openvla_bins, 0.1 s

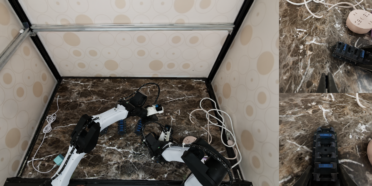R 148 268 938, 34 -10 93, 91 27 -31, 47. L 99 156 966, 77 41 48, -2 77 -63, 4. Camera 929, -1 -62 -79

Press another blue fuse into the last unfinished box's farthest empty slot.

123 127 129 128 122 120 109 128 128 128 128 128 128 0
